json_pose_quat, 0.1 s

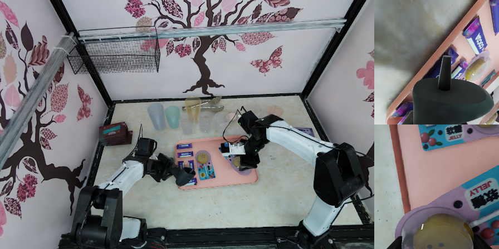R 276 -100 99, -10 28 -95, 99 -1 -11, 63. L 261 187 66, 27 -56 -78, 69 -45 57, 33. Camera -120 76 886, 60 5 -79, 2 -100 -5
{"right": {"position": [0.276, -0.100, 0.099], "rotation": [0.140, -0.706, -0.691, -0.063], "gripper": 0.063}, "left": {"position": [0.261, 0.187, 0.066], "rotation": [0.331, 0.853, 0.404, 0.004], "gripper": 0.033}}

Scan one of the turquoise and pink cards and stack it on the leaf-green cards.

{"right": {"position": [0.258, -0.072, 0.121], "rotation": [0.214, -0.613, -0.755, -0.091], "gripper": 0.057}, "left": {"gripper": 0.000}}
